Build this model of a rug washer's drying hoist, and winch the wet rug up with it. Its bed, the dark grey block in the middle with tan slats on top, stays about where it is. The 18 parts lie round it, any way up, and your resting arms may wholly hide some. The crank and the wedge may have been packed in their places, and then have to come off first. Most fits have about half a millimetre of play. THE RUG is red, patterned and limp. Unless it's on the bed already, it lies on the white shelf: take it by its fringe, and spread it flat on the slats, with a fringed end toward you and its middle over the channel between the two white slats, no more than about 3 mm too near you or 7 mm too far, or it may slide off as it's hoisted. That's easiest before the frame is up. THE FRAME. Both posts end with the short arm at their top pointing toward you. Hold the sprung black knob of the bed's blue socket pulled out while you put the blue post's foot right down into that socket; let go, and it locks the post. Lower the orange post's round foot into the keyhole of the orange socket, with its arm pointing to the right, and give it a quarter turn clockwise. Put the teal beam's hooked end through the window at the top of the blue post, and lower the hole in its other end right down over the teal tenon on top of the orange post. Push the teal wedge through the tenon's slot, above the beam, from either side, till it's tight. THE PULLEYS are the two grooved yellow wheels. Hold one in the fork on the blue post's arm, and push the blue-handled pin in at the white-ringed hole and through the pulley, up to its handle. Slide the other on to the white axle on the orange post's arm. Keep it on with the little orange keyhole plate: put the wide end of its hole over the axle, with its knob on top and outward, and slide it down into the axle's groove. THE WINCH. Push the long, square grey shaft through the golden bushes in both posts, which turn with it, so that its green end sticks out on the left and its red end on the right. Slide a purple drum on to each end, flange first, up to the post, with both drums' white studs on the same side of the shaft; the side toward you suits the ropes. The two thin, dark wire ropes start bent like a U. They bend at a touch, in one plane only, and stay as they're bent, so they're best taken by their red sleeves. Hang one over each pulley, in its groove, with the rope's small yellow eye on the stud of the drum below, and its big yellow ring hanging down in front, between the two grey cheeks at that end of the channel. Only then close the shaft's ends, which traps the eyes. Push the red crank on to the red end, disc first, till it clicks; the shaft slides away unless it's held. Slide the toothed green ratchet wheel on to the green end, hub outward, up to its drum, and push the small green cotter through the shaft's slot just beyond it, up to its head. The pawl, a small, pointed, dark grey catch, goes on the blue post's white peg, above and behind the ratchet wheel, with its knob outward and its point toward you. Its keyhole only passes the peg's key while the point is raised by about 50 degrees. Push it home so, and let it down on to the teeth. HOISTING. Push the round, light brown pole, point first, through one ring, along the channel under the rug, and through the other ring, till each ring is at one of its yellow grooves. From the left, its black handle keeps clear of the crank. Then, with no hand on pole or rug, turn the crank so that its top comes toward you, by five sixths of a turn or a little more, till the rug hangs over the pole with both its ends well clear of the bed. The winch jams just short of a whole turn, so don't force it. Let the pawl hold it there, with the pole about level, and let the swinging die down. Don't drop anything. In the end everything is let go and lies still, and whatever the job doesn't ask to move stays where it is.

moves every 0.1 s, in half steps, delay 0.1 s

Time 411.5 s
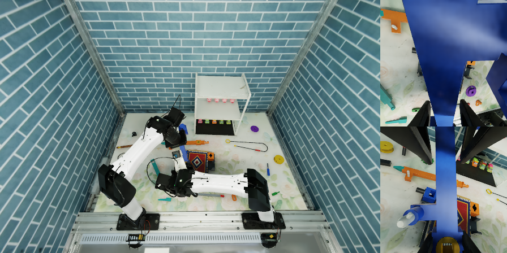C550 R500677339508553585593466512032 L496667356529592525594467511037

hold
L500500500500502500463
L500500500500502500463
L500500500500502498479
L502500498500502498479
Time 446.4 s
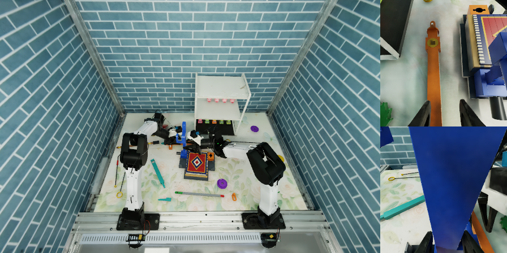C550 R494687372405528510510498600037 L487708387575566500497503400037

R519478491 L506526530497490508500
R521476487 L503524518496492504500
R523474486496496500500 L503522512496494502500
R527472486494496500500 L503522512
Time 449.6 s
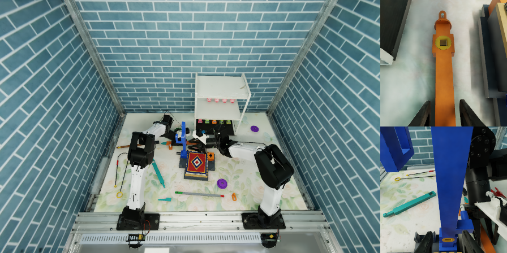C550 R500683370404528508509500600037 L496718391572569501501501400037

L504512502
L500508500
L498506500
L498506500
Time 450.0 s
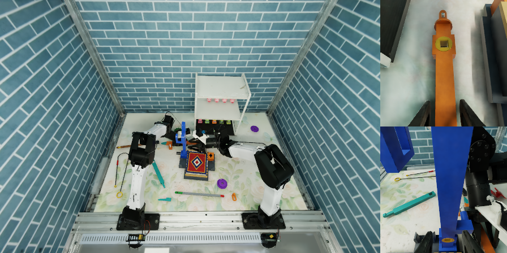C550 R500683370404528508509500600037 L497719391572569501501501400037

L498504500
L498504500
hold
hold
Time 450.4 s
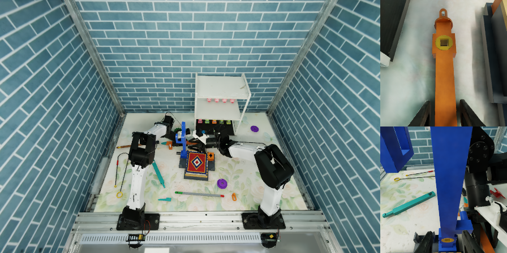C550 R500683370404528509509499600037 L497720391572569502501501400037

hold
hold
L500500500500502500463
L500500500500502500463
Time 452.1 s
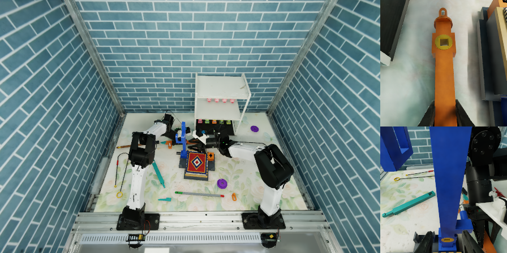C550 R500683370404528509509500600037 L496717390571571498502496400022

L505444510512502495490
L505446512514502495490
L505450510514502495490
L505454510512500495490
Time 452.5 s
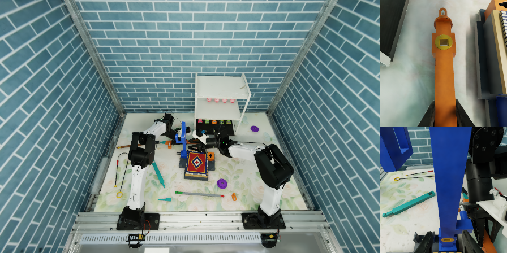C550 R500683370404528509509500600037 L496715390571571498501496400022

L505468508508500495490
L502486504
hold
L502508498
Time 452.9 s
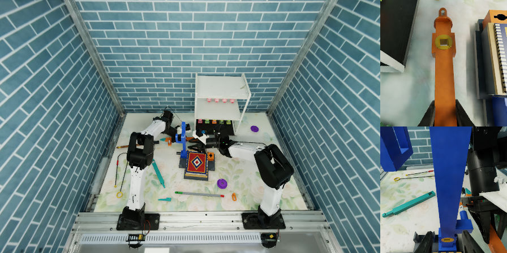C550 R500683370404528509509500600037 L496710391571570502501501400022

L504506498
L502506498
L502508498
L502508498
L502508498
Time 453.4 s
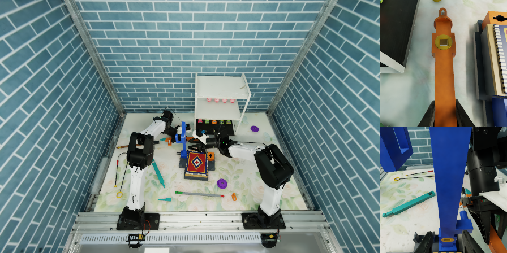C550 R500683370404528509509500600037 L496709391572569502501501400022

L500510498
L498510498
L500510498
L500510496
L500510496
L498508498
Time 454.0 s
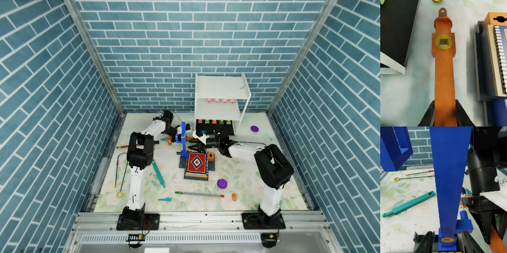C550 R500683370404528509509500600037 L497709391572569502501502400022

L500506498
L500506500
L500506498
R521510519498500502500 L480504499488492495490
R542524535494500506500 L460502499475484490490
R540522533494498506500 L464504496475486490490
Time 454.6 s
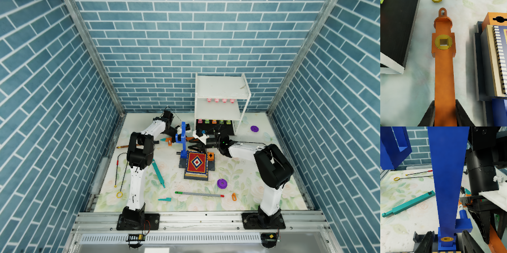C550 R501684371404528509509500600037 L496709391573568501502500400022

R546520535493496509500 L461494489469480490490
R544514531493494511500 L471478480467476490490
R532502522497492510500 L485476479473480492490
R519498511499494508500 L474466472474474494490
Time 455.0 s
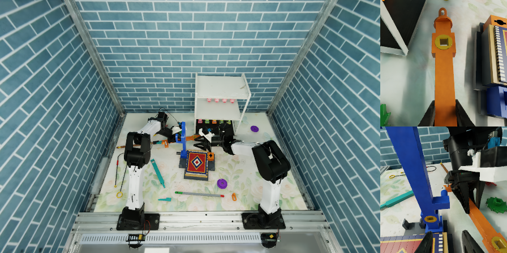C550 R509690378404527510512506599037 L490711390576565500512486402022

R504488498500492506500 L462446470476468496490
R497486492502492506500 L442434468476460498490
R497488492500494504500 L432426474480456497490
R497492492500494504500 L430434475480454499490
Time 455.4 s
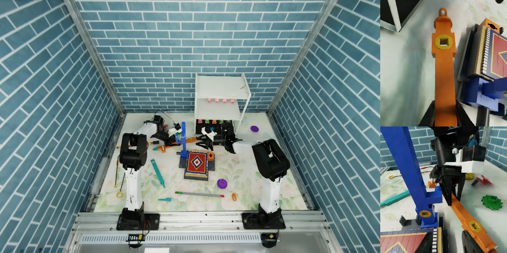C550 R511691380404525509511506599037 L485709383576565500527468409022

R498494494 L430446471478454499490
R498494498 L430454467478456501490
L428458467478456503490
L429456463478458507490
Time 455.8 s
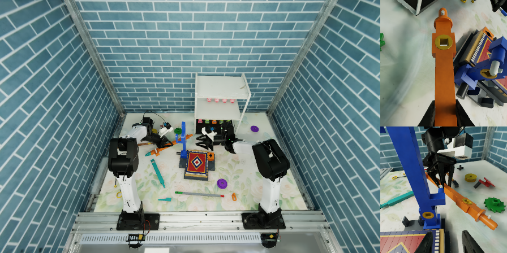C550 R511690379403523507509506599037 L475702377576564509546456423022

L431456459479460511490
L440456446477466516490
L447458433475472520490
L460460418474480524490
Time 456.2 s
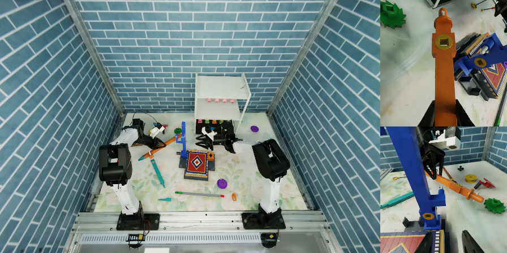C550 R511689379403523507509506599037 L466696371572567516560450438022

L470460408474486528490
L477472425480492525490
L489472423482500527490
L498474416480506531490
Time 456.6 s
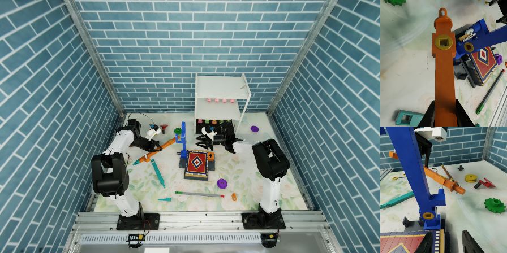C550 R511689379403523507509506599037 L462690361565575514568450447022

L502470408482510533490
L507462399482512535490
L505460397482514535490
L505462395482514537490
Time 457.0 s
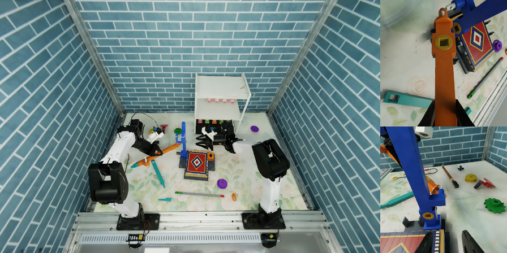C550 R511689379403523507509506599037 L465685350556582505571455446022

L495472424486510531490
L497470428490510529490
L505466427492512529490
L511462423494514528490
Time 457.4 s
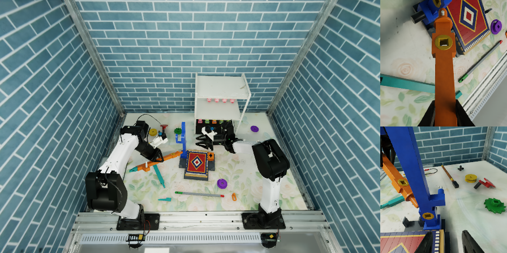C550 R511689379403523507509506599037 L468682338547588495572459444022

L527460424498516524490
L533464430501514520490
L530474444503512516490
L539482461507508508490
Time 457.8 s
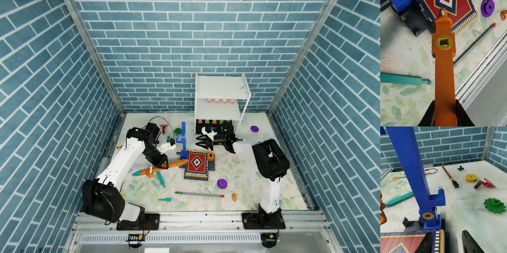C550 R511689379403523507509506599037 L475677327540591488567462436022

L549490477510506501490
L551494487510504499490
L562496492506496498490
L566494500500486498490
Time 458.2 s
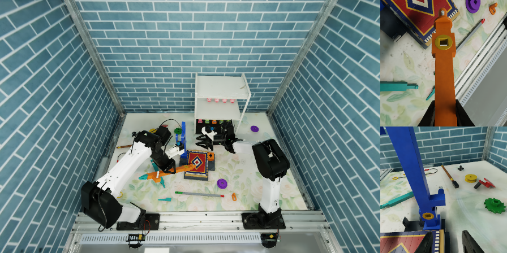C550 R511689379403523507509506599037 L484676322539591486562463431022

L570494503492476501490
L573494509486468503490
L569488515482462505490
L567482518482458507490
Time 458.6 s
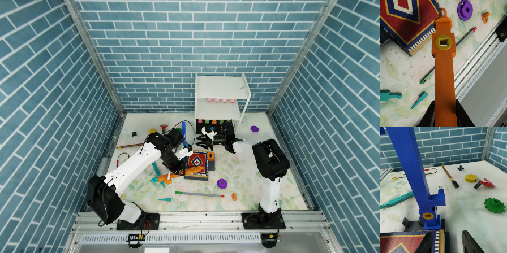C550 R511689379403523507509506599037 L496677320539590482568459439022

L563480516478454507490
L561482512475452510490
L555484510475454510490
L547484507477460512490
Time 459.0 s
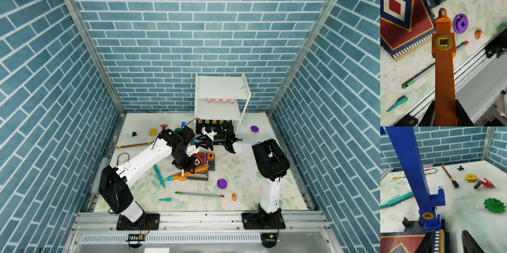C550 R511689379403523507509506599037 L508675321540589479579455459022

L534486504481466511490
L518486501487474509490
L512488499489478509490
L510490499491482509490
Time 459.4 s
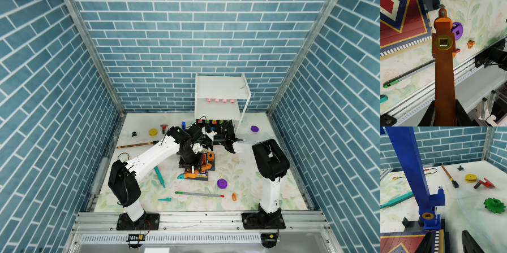C550 R511689379403523507509506599037 L515674323541588476585454476022

L514490501492484507490
L516490501492486507490
L514490501492486507490
L516490501492486507490
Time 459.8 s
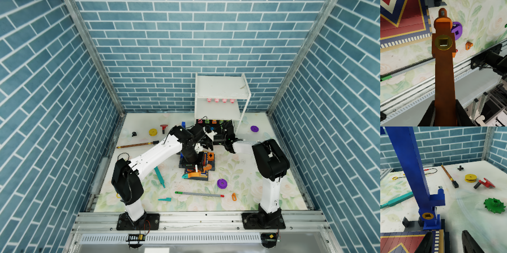C550 R511689379403523507509506599037 L518674323541587473588454486022

L510490499494488506490
L504492500498492506490
L498492500500496504490
L496492500
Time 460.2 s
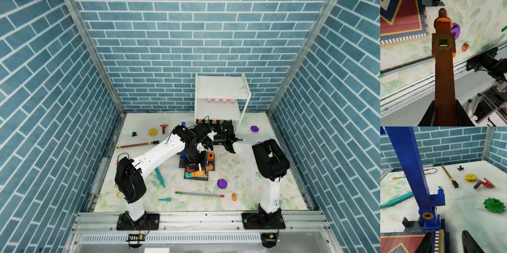C550 R511689379403523507509506599037 L521673323542587472589455492022

L496492502
L494492502
L494494502
L494500502
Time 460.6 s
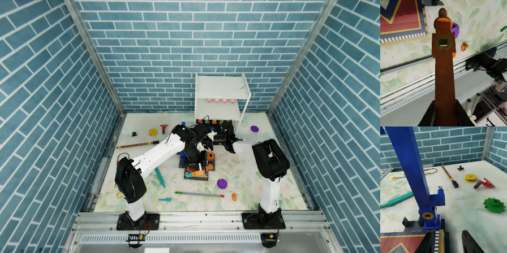C550 R511689379403523507509506599037 L521672323542586472589454492022

L494502502
L496502502
hold
hold
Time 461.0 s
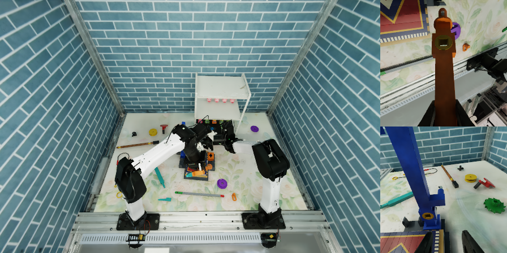C550 R511689379403523507509506599037 L520673323541587473589456492022

hold
hold
hold
R512486475502504496500
R525472452504506494500
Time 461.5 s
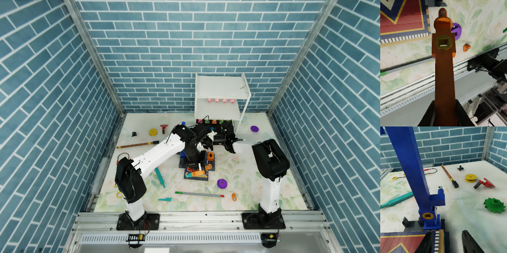C550 R511690379403523507509506599037 L520673323540588473590456492022

R535458429505510490500
R526452444510506493500
R524450446514506493500
R526462440509508491500
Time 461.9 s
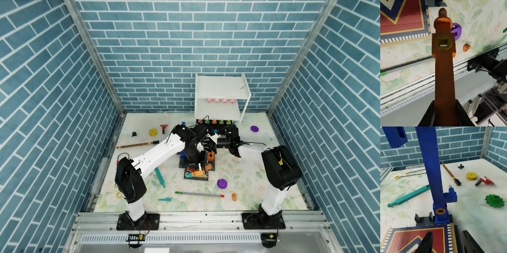C550 R515684372404527512513504599037 L520673323540588473590456492022

R535468419505510488500
R526470438505506492500
R526466442507506491500
R530474440505508488500
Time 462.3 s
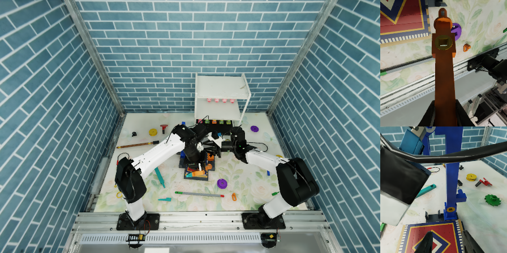C550 R520677363406529517517500598037 L520673323540588473590456492022

R537476421505510486500
R526478438505506490500
R526476434509506485494
R527480428509506479494
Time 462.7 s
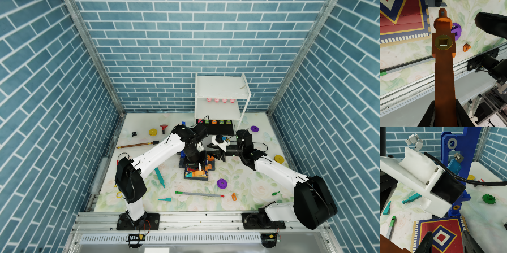C550 R524670354408532522521494598036 L520673323540588473590456492022

R528476412514504471500
R528468410518502469500
R523478420520500463500
R519478431521498460500
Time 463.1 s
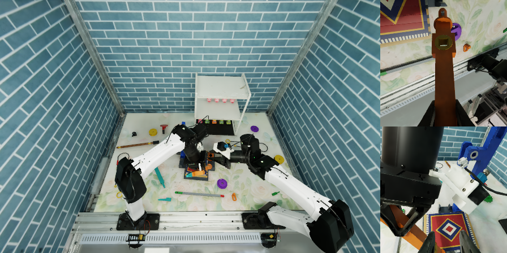C550 R526663341412540525520484597032 L520673323540588473590456492022

R516478437525496458500
R516478439527496458500
R514478443529496456500
R514478447533496456500
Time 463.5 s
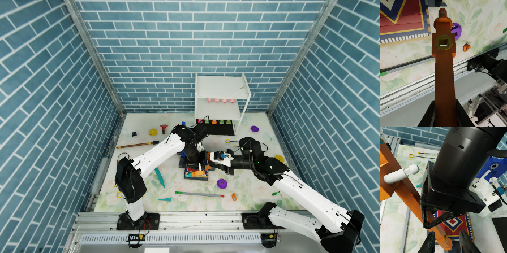C550 R525657331419552526511469594032 L520673323540588473590456492022

R515478451533494456500
R517478455535496456500
R517478461535496454500
R516480463535498454500
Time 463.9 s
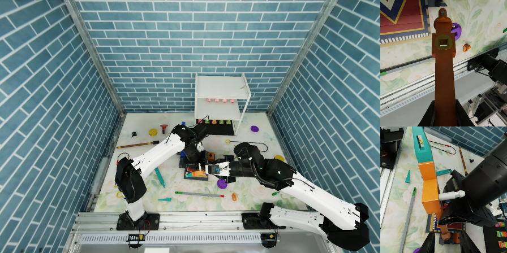C550 R524650320428563529495453588032 L520673323540588473590456492022

R516480467533500456500
R516480471531500458500
R512480477527504460500
R509480481526506462500
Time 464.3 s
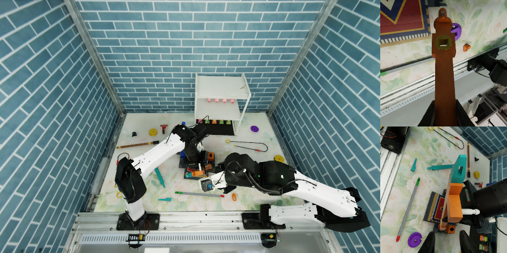C550 R521645312439572535478443579032 L520673323540588473590456492022

R501484486520510467500
R497488490514514469500
R486494505503524478500
R481500513495528484500
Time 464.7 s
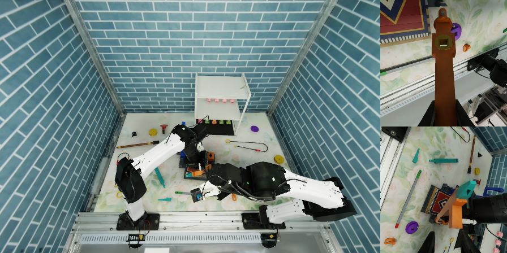C550 R516642307452577541469441574031 L520673323540588473590456492022

R485504515493526490500
R489504513492524495500
R493500513492520499500
R493498513492518501500
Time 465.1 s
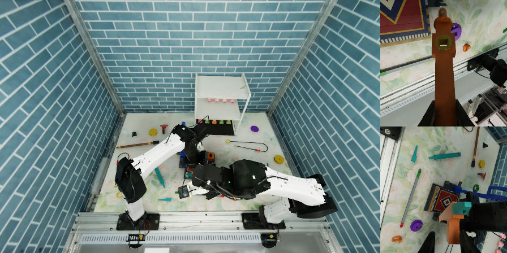C550 R511643308461582542473446580031 L520673323540588473590456492022

R495500514492518501500
R495500512492516501500
R495500508492514501500
R494500506492512501500
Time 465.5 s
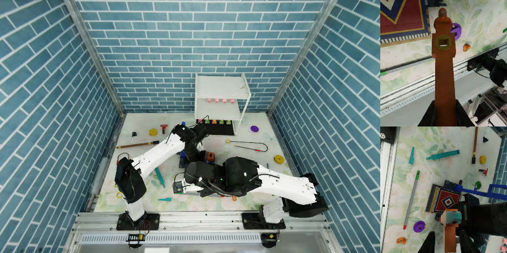C550 R508643310464583543479448583031 L520673323540587473590456492022

R494502506490512501500
R498500506492508501500
R504500504494506500500
R508500501
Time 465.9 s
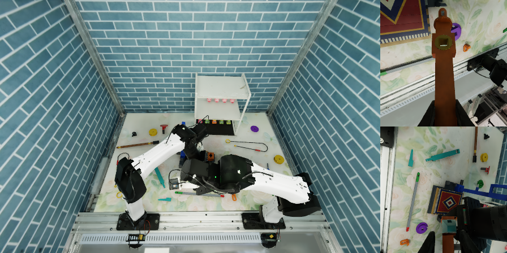C550 R506644311466584542482451585031 L520673323540587473590456492022

R508498499
R506498500
R506498502
R506496502
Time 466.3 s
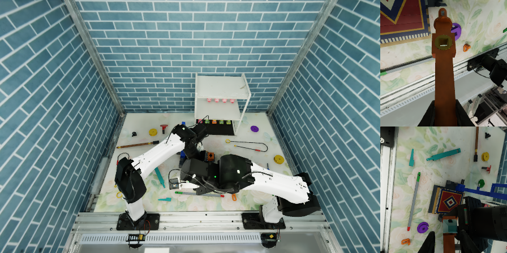C550 R506644311466585541482452586031 L520673323540587473590456492022

R506496502
R504496500
R502496500
R502494500
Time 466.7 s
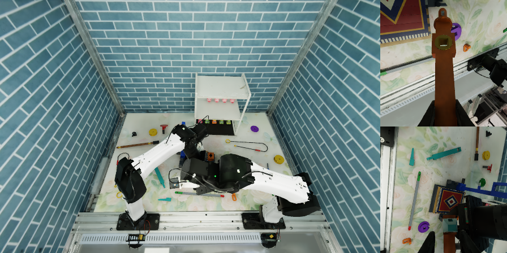C550 R507644311467585541483452586031 L520673323540588473590456492022

R502494500
R502496500
R502496500
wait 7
R494514506
R489524513
R485530517
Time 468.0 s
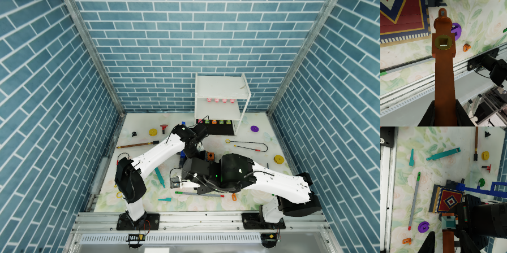C550 R507644311466585541484452586031 L520673323540588473590456492022

R481530515
R481524511
R480520507
R482518507
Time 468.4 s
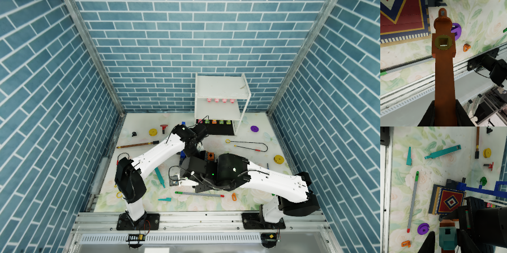C550 R506648314468585541485453587031 L520673323540587473590456492022

R484518507
R487520509
R488518507
R488512505
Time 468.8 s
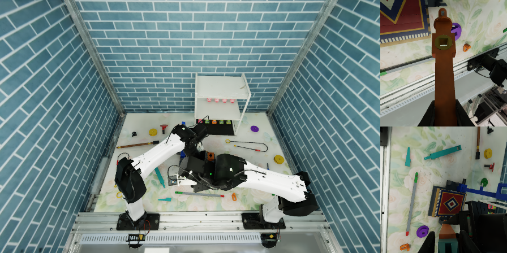C550 R505650315467585541485453587031 L520673323540587473590456492022

R490508501
R492506501
R494506500
R496506500
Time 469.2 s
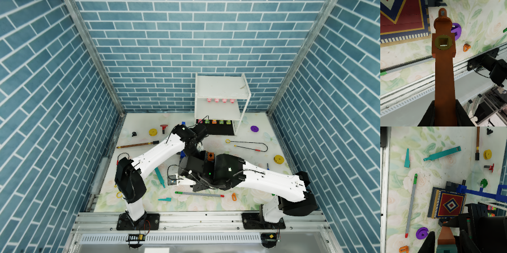C550 R504651315467585541485452587031 L520673323540587473590456492022

R496506500
R496506500
R498504500
hold
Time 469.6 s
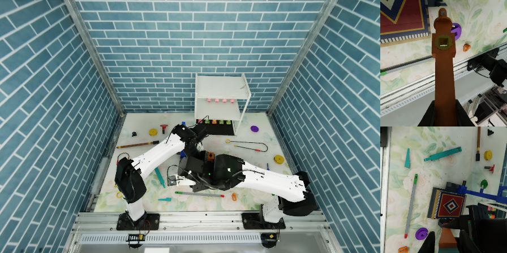C550 R504651315466585541484452586031 L520673323540587473590456492022

hold
hold
hold
R502500500498500500469
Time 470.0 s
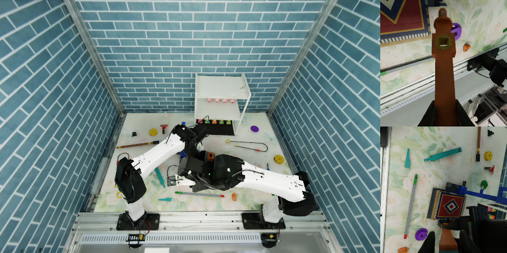C550 R504652315466585541484452586031 L520673323540587473590456492022

R500500500498500500469
R500500500498500500485
R500500500500502500485
R500500500500502500485
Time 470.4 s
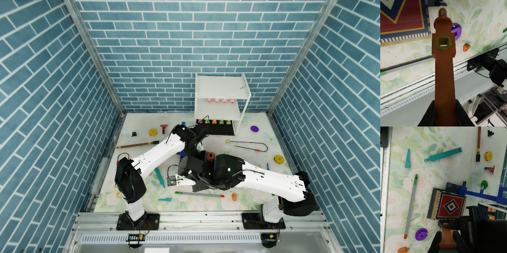C550 R504651315466585540483452586016 L520673323540587473590456492022

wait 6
L500500502500500502515
L500500502500500502515
L500500502500500500513
hold
hold
